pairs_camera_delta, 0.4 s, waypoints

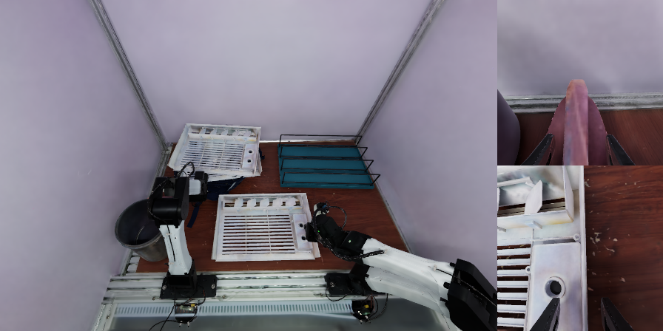R 262 258 832, -13 0 99, 98 11 13, 36. L -376 154 910, -95 15 26, 4 -78 62, 43. Camera 861, -1 -63 -78

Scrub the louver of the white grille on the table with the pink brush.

R: position x=+1 y=+7 z=+4 rotation rx=+0.0 ry=-1.2 rz=-0.3 grip=-1 | L: position x=+0 y=+4 z=+3 rotation rx=-0.2 ry=+0.1 rz=+0.0 grip=-1
